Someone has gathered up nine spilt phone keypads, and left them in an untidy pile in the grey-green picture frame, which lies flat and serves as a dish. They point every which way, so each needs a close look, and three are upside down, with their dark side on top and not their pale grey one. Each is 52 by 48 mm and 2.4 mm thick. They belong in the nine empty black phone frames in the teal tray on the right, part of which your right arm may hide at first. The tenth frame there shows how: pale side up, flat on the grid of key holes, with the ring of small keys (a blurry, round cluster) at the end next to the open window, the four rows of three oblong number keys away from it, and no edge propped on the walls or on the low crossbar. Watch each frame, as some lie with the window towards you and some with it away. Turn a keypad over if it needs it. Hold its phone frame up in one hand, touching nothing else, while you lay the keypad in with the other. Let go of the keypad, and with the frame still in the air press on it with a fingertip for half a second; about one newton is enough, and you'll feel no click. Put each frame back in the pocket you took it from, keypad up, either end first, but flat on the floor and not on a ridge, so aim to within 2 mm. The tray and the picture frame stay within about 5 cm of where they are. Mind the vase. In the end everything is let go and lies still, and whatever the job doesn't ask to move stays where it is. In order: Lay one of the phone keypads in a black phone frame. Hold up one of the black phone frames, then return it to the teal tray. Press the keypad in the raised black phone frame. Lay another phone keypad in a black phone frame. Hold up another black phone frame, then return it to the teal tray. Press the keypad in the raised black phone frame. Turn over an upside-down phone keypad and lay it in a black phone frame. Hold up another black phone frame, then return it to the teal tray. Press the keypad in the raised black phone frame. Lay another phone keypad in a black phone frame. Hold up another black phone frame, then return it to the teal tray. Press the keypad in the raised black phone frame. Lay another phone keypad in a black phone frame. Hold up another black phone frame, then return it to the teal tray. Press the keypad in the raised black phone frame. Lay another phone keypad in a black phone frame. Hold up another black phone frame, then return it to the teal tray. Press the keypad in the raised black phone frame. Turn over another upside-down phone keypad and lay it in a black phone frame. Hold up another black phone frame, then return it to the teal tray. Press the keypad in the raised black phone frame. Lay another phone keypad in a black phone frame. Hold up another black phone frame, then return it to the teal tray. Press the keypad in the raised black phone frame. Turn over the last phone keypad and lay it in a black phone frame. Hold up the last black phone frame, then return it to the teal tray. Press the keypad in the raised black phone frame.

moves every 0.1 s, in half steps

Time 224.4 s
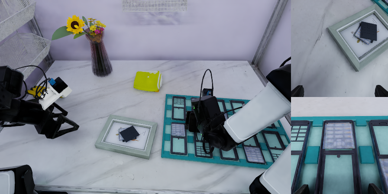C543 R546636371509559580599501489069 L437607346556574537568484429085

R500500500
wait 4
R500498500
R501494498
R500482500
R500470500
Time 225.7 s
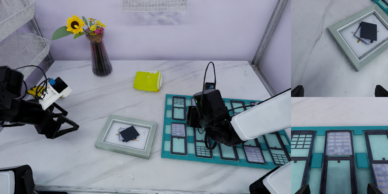C543 R546629371508559580600500490065 L437607346556574537568484429085

R466482494486464480500
R452486491483454477500
R440486491484450475500
R433484489484446475500
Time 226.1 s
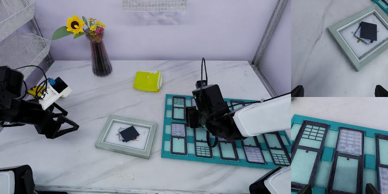C543 R541628369501564577599490508063 L437607346556574537568484429085

R426486488484444475500
R429486487484442475500
R430486485483442474500
R431488483483442474500
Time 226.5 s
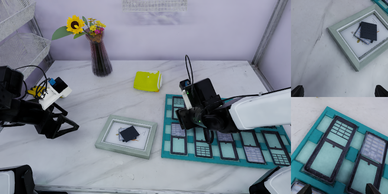C543 R531627367490570570592480533063 L437607346556574537568484429085

R429492482483442474500
R430498478481442473500
R433504476479442472500
R433502476481442473500
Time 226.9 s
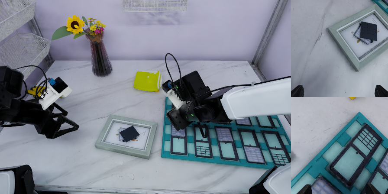C543 R521626364482577561577472557063 L437607346556574537568484429085

R435500477480442475500
R434500474480442475500
R434500474480442475500
R435502472480442475500
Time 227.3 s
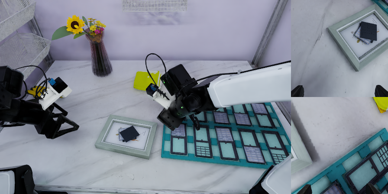C543 R512626362479584550557469576063 L437607346556574537568484429085

R436504470480442475500
R439504470478442474500
R440504468478442474500
R441502466478442474500
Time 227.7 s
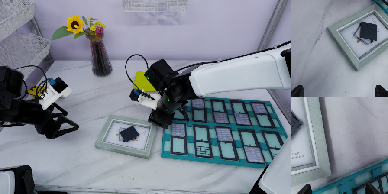C543 R503627360478590538532470590063 L437607346556574537568484429085

R444504465478442474500
R446506462476442473500
R447508463476442473500
R449508459476442473500
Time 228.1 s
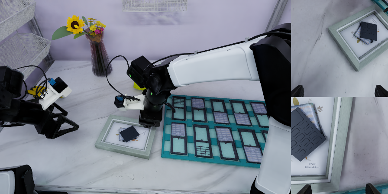C543 R494627357482595527504474596063 L437607346556574537568484429085

R450508458475442472500
R453508457475444472500
R471508462478458478500
R481510461480460479500
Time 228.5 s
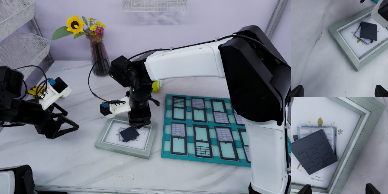C543 R486628355488598517480480596063 L437607346556574537568484429085

R485508462480464479500
R476506465479464481500
R481506468483472486500
R490508469483474486500
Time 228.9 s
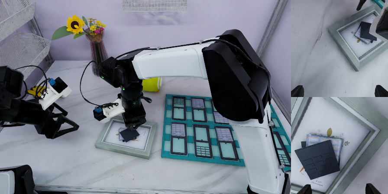C543 R483628354492599512466486593063 L437607346556574537568484429085

R496508467481474485500
R489508471481474485500
R489508471483474486500
R493512468479470484500
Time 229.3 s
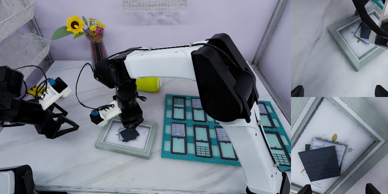C543 R480629353497600509456491590063 L437607346556574537568484429085

R497514468479466481500
R500512472481472485500
R506508469484480488500
R511504469484488491500
